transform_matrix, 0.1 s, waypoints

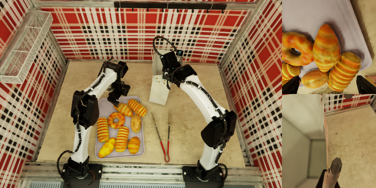R 451 -156 261, 67 -19 -72, -28 -96 0, 2. L 375 131 101, -13 -11 -99, 88 -48 -7, 89. Camera -125 15 970, 53 0 -85, 2 -100 1
right matrix: 0.690 -0.278 0.669 0.451 -0.201 -0.960 -0.193 -0.156 0.696 -0.002 -0.718 0.261; gripper: 0.002
left matrix: 0.461 0.877 -0.135 0.375 0.873 -0.475 -0.105 0.131 -0.157 -0.069 -0.985 0.101; gripper: 0.089

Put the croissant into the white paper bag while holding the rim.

right matrix: 0.686 -0.278 0.672 0.450 -0.200 -0.961 -0.193 -0.155 0.699 -0.002 -0.715 0.262; gripper: 0.000
left matrix: 0.460 0.878 -0.133 0.362 0.873 -0.474 -0.110 0.132 -0.159 -0.065 -0.985 0.082
